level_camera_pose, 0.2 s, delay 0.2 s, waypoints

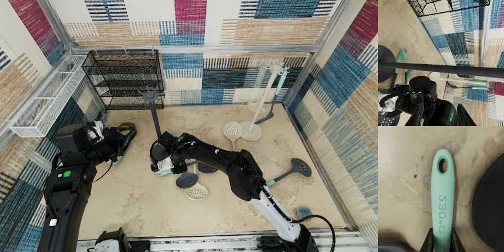R -73 779 365, -19 98 3, -31 -9 95, 16. L -209 485 355, 45 38 81, 35 -91 24, 38. Camera 795, -1 78 63, 100 1 0
R482695341481598503469491595016 L448621339545538581535409524038

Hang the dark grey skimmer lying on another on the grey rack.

R482694341480598503469491595000 L448622339544539581535409524039
